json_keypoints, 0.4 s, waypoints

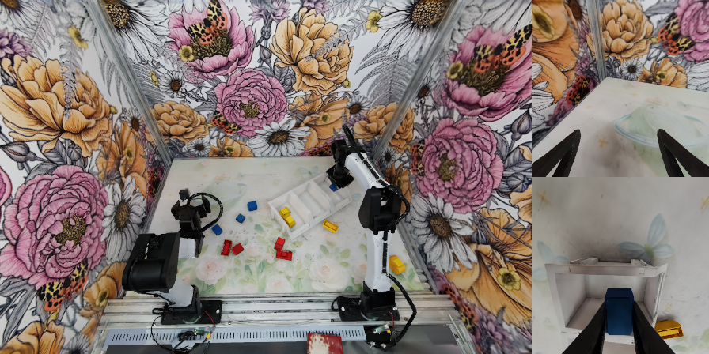R 481 -281 99, 16 -12 -98, -83 -56 -7, 31. L 390 359 125, 94 29 -19, 30 -95 0, 93. Camera -136 54 887, 65 -1 -76, -2 -100 0
{"right": {"points": [460.9, -266.2, 216.7, 501.7, -266.9, 101.0, 459.7, -295.3, 97.5]}, "left": {"points": [277.1, 324.2, 147.6, 406.5, 305.5, 125.5, 372.9, 413.2, 125.2]}}

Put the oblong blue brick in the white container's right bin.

{"right": {"points": [461.3, -268.6, 162.1, 500.9, -270.0, 47.1, 467.9, -291.9, 42.9]}, "left": {"points": [277.1, 324.2, 147.6, 406.5, 305.5, 125.5, 372.8, 413.2, 125.2]}}
